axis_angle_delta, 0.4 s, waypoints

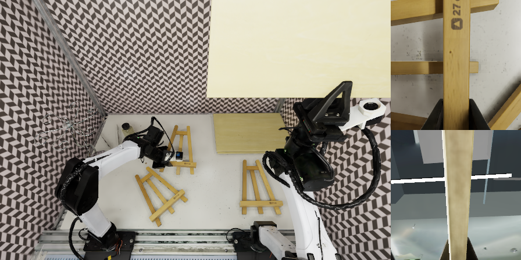R 140 -304 688, 5 -1 100, 100 0 -5, 9. L 319 75 98, 12 -45 -88, -98 7 -17, 20. Camera -110 -59 881, 63 1 -78, 0 -100 -1

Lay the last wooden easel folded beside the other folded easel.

right position: 0.0 0.0 0.0; gripper: 0.0
left position: -4.4 -11.5 2.0; rotation: -0.42 -0.76 0.49 6.1; gripper: 0.0
